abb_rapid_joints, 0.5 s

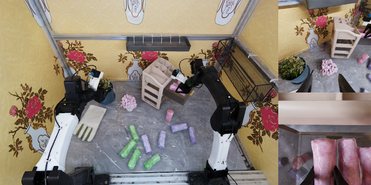R joints 5 118 116 -67 -24 -44, 465 -202 206, 29 42 -86, 80 -60 -2, 26. L joints 1 69 68 -24 33 14, 367 216 345, 77 -54 -35, -57 -82 0, 45. Camera -140 63 885, 65 -2 -76, -2 -100 1
T_ROB_R: MoveAbsJ [4.6,118.2,116.2,-67.3,-24.0,-44.0], vmax, fine, tool0;
T_ROB_R: g_MoveTo 26.4;
T_ROB_L: MoveAbsJ [0.7,69.5,67.7,-23.6,32.8,14.1], vmax, fine, tool0;
T_ROB_L: g_MoveTo 44.6;

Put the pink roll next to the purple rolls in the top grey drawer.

T_ROB_R: MoveAbsJ [4.6,119.5,115.8,-66.5,-22.6,-44.8], vmax, fine, tool0;
T_ROB_R: g_MoveTo 42.1;
T_ROB_L: g_MoveTo 44.5;
